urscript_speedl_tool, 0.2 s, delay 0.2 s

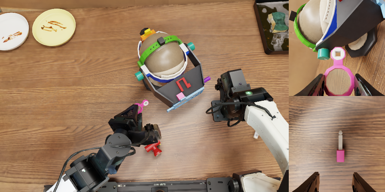R 240 821 218, -4 99 14, 100 3 5, 37. L -43 698 191, 36 37 86, 29 83 -48, 33. Camera 888, -3 94 33, 100 3 0

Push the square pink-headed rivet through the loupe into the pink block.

speedl(in_tool([0.002, 0.002, 0.001, 0.00, -0.01, -0.01]), a=5) # right
rq_move(158) # right
speedl(in_tool([0.065, -0.062, 0.003, 0.18, 0.04, 0.60]), a=5) # left
rq_move(255) # left
